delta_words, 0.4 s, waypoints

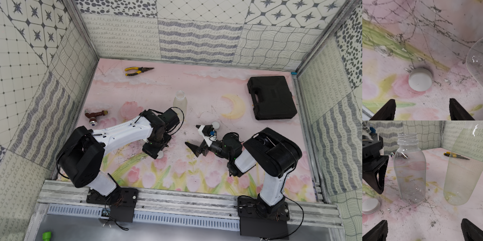R 62 839 362, -83 18 52, 53 0 85, 86. L -88 856 304, -1 100 -1, 56 2 83, 63. Camera 920, 1 89 46, 100 -1 0

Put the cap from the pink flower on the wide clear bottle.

R right 0 L right 1 down 49 near 4 tipright 1 close 8
